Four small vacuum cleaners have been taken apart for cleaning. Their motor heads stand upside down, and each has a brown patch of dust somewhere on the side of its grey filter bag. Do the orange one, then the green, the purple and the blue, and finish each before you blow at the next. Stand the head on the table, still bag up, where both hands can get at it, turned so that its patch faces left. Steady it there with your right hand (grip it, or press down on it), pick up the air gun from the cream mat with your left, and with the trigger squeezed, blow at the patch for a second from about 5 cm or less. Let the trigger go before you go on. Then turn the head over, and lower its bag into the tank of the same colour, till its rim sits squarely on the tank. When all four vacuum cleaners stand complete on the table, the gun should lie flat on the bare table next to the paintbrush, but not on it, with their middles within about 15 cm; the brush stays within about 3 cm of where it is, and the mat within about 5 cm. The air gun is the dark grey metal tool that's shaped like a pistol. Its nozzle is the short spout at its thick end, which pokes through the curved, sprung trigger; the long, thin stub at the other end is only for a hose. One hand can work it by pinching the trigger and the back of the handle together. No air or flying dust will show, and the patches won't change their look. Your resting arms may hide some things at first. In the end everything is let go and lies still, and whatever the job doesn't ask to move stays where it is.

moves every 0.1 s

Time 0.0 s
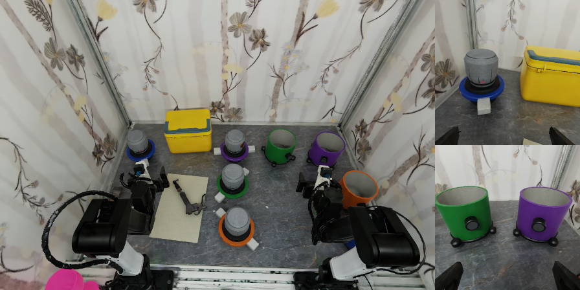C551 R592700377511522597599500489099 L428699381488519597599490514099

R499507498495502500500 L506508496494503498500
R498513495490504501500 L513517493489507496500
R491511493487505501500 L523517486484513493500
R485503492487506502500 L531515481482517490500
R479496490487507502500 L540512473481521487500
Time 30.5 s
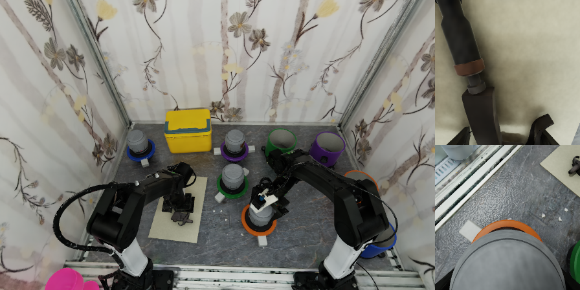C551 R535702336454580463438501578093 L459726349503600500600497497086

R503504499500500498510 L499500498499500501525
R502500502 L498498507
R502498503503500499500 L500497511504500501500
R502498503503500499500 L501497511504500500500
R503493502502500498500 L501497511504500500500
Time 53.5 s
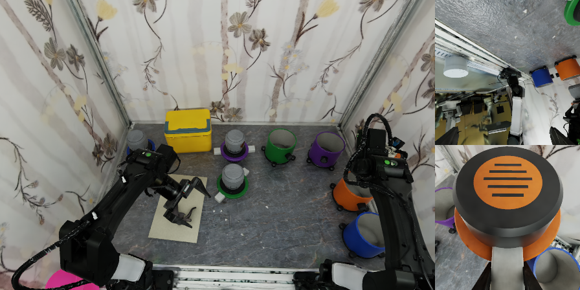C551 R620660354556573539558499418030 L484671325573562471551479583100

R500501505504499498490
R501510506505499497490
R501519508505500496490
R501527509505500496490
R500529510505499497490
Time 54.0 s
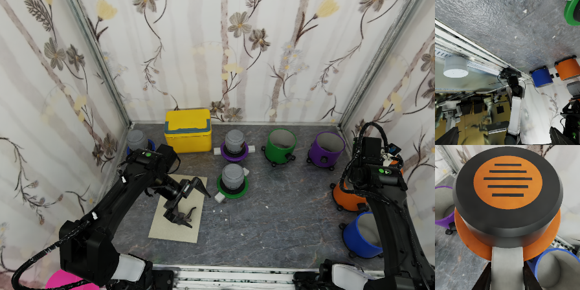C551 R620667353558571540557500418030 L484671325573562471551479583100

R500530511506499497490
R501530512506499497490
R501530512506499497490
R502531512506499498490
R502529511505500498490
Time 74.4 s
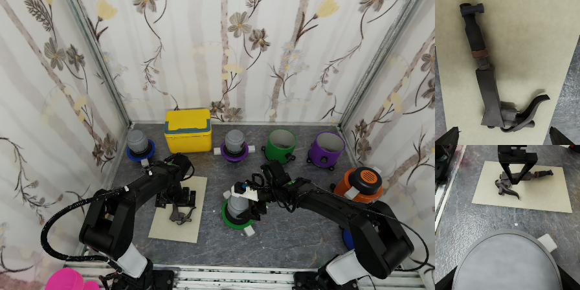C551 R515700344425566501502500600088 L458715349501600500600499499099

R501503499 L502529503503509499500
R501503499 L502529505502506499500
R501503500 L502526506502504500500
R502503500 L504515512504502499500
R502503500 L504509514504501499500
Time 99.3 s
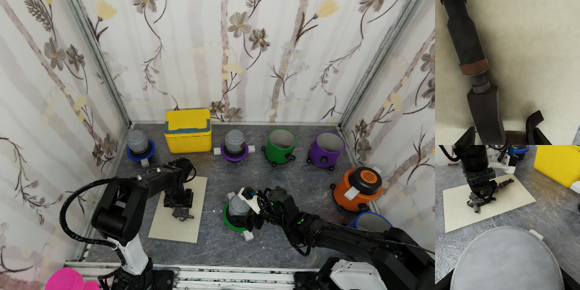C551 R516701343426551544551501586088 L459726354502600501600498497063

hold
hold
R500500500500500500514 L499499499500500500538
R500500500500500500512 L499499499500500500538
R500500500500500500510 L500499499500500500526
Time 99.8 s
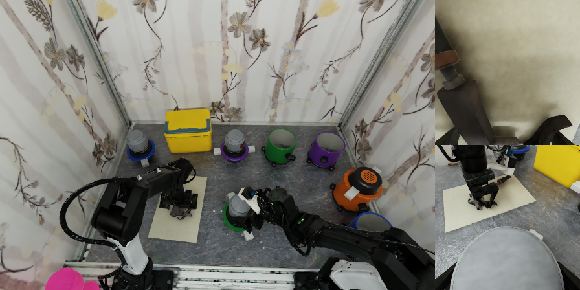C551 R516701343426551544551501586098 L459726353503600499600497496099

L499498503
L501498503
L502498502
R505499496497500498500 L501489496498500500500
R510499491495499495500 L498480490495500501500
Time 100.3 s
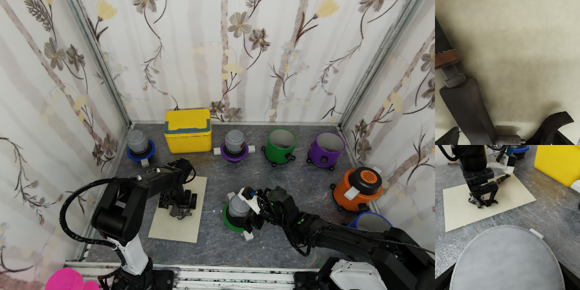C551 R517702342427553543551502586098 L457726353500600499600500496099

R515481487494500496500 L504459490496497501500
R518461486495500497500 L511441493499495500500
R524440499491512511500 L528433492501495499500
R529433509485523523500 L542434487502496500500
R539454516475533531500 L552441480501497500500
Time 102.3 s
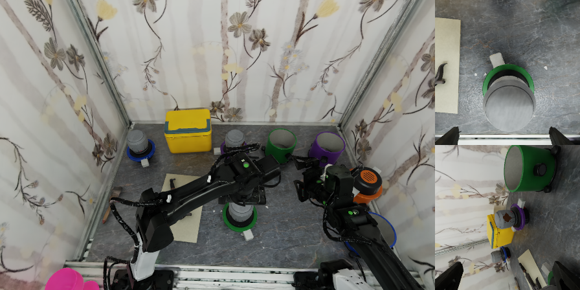C551 R564671364467542584516591461098 L516682340502598520600498498099

R504491501 L504507501
R504491501 L503507501
R504491501 L502507500
R503493501 L502507500
R502496500 L501505500
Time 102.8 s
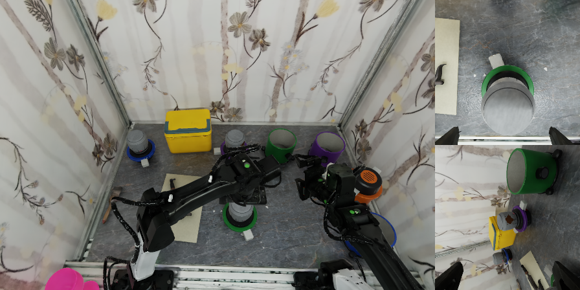C551 R564669365469542585516591461098 L517683341502598520600499499099

L501503500
hold
hold
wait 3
L506506503502500497500
L513514506503500495500
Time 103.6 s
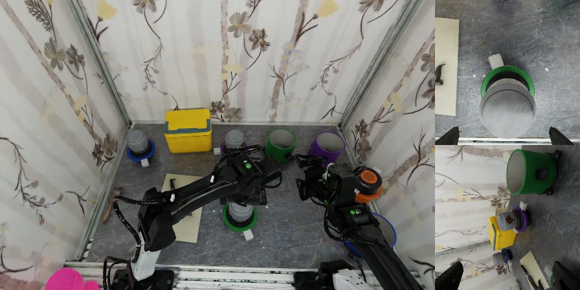C551 R565669365469542585516591461098 L517685341501598521600499499099

L509529506502500497500
L505535504
L502533502501500499500
L502525503
L504512504502500497500
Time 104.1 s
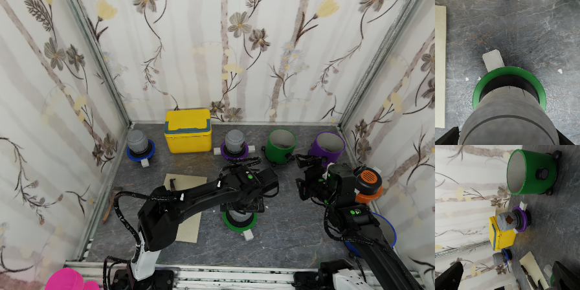C551 R565668365469542585516591462098 L517699341499598520600501499099

L503509503
L502503502
hold
L500498500
L500497500
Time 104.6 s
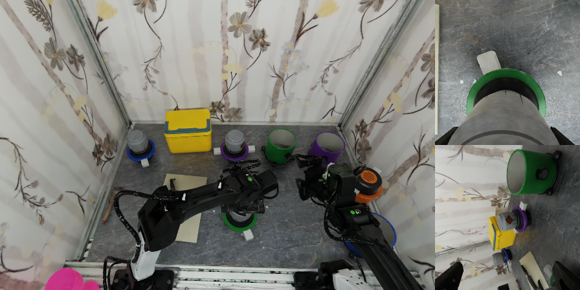C551 R565668365469542585516591462098 L518702342501598521600500499099

L499497499
L499496500
L499496499
L499495500
L500495500
L500495500
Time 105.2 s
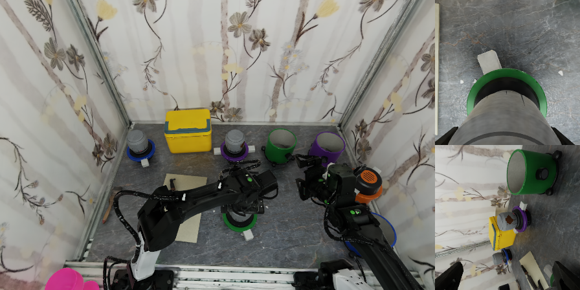C551 R565668365469542585516591462098 L518702342501598521600500499099

L500496500
L500498500
hold
hold
hold
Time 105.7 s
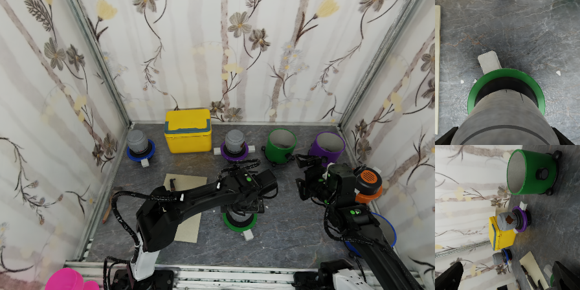C551 R565668365469542585516591462098 L518701342501598521600499499099

L500501500499500501471
L500500500499500501471
L500500500499500500483
L501500501500500500483
L501500501500500500483
hold
L500490501
L499480501501500499490
L513456508502502488490
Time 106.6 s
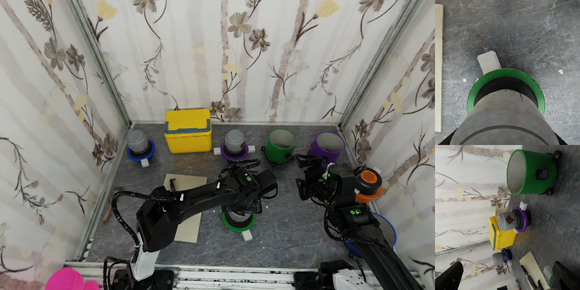C551 R565668365469542585516591462098 L517700341500598520600501499088

L529434515504504476490
L533430530503505464490
L529432540502505457490
L521439543500505454490
L518446542500506454490
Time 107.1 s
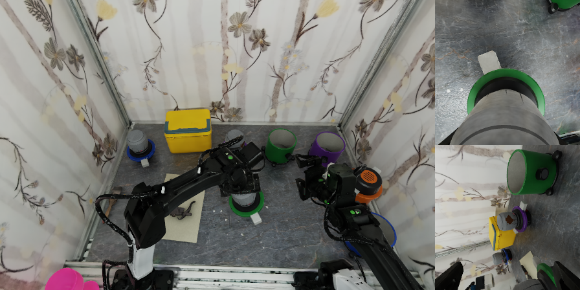C551 R565668365469542585516591462098 L519687353529594515595470503088

L522451536500509453490
L529450532501511451490
L533444532504513448490
L535436533507513446490
R489496498502497507500 L533432533510512446490
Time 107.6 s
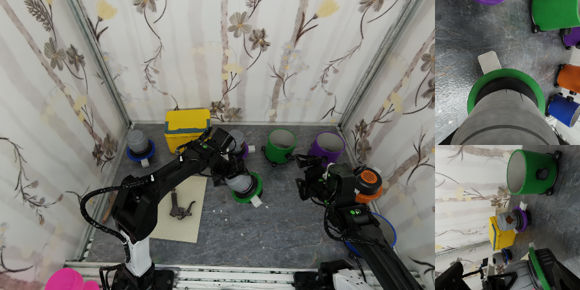C551 R565668365469541586516591462098 L516689367560580508579440512088

R479492497504494514500 L531431532512512448490
R461494490504488524500 L529433525513511452490
R446503483503483530500 L527435520513511455490
R443515479499481529500 L525439515513512457490
R449517479497482526500 L523441512514512460490
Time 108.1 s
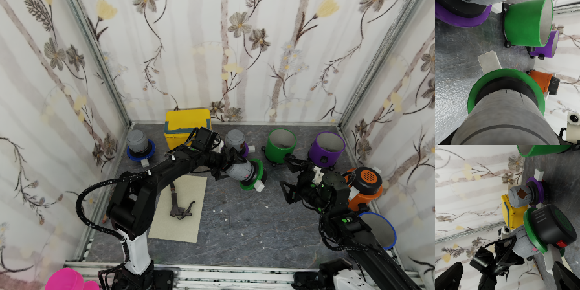C551 R552667361450528582499595468098 L517688376580559512557419514088

R465513484497488518500 L521443511514512462490
R475512489496491512500 L519446511515512464490
R485510493497495507500 L516448509515512465490
R491511496496497504500 L514449507516512467490
R495513496496498503500 L512448505517512469490
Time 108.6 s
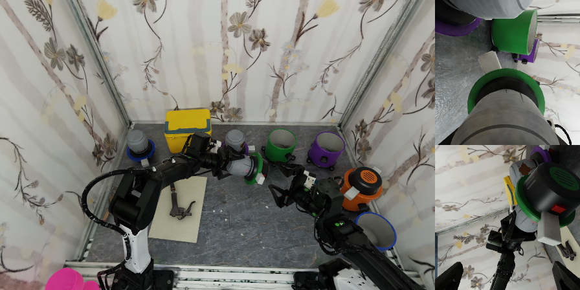C551 R543668358438519576488594467098 L518691382591539515536409519088

R496514496496498502500 L511448504518512470490
R496515496496498501500 L510447502519513472490
R496516496495498500500 L508448501519513474490
R497514497496499500500 L507449499519512476490
R497508497497499500500 L506451496520512478490
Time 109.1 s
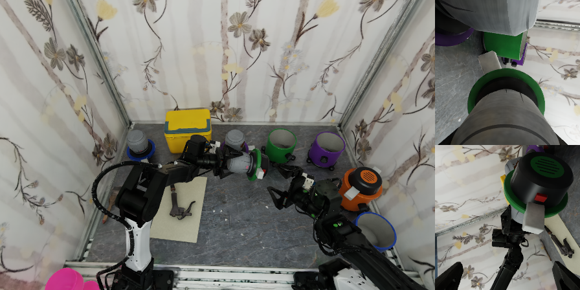C551 R543671357437520575487592464098 L518692386595525516522405521088

R499505498 L506452494520512481490
L505453493520512483490
L505452492520511485490
L505452492520511486490
L505453492520511487490
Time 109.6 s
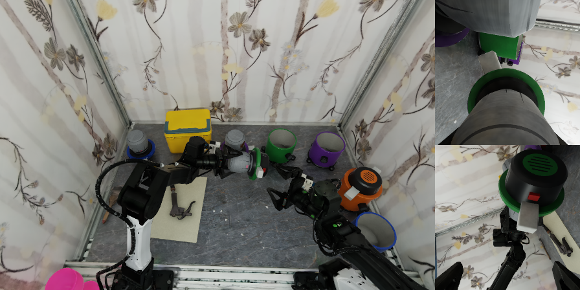C551 R542671357437521575487592464098 L518692386596521516518404521088

L505454492519510487490
L504454493519510487490
L504454493520510487490
L504456493520510488490
L504460494519508489490
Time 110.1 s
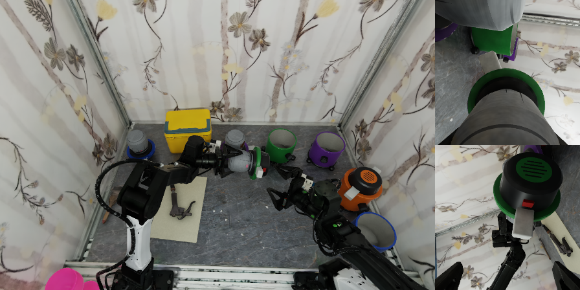C551 R542671356437521575487592463098 L518689385598516512514403517088

L504464496517506491490
L504469499515504492490
L503474501513502494490
L502477503511500495490
L501481505509499496490
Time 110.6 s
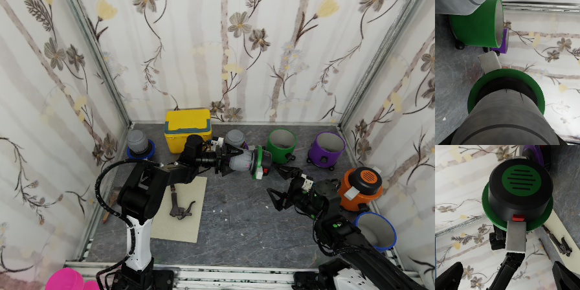C551 R542672356437521574487592463098 L519684384599510507509401508088

L501485505507498497490
L501489504505498498490
L500493503503498499490
L500497502
L500498502
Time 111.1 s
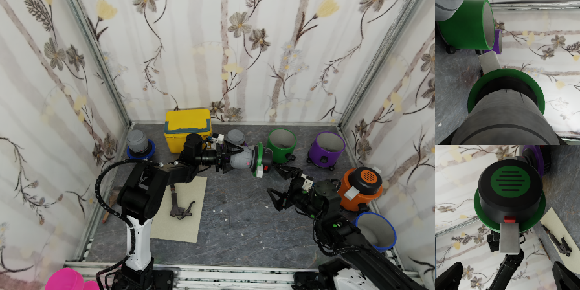C551 R542672356437521574487592463098 L520682384599507507507400503088

L500498502
L500498502
L500498502
L500499501
hold
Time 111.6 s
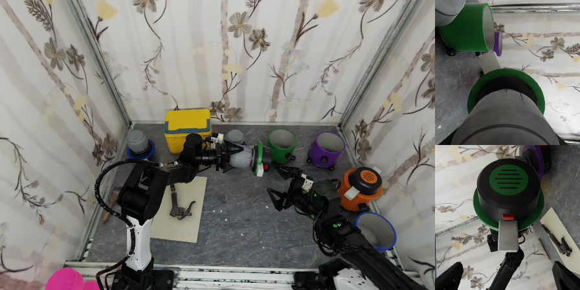C551 R542672356437521574487592463098 L520681385599507509507400503088

hold
hold
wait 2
R496497505502499501460
R491494510504499502460
R484498520503498501476
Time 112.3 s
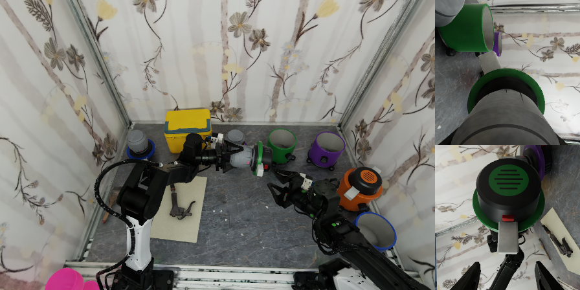C551 R541672358436521574488592463058 L520681385599507509507400502088

R478501526502498501495
R478498526
R480489524504500502500
R484479519507500504500
R485479516506500504500 L501500498
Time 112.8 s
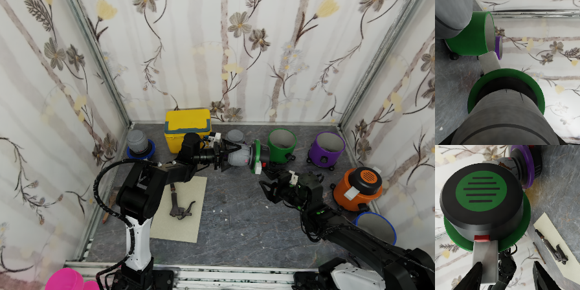C551 R536680364436528572491590457055 L518681387599507512507400503088

R487479511506499504500 L505500494
R488479507506498504500 L506500492500503500490
R489478505506497504500 L507499491500504500490
R489478504505497504500 L507499491500504500490
R488478504505497504500 L506499491500504500490
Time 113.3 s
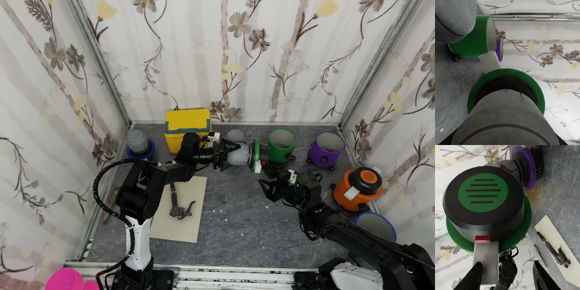C551 R536680366438527573490590458055 L517681388599508514507400504088

R488478504505497504500 L506499491500504500490
R489480503505497504500 L506500492500504500490
R489483501505496503500 L505502492501504500490
R489485499505495503500 L506503492500504500490
R489486499505495503500 L505504492500504501490
R489486499504495502500 L505504492500504501490
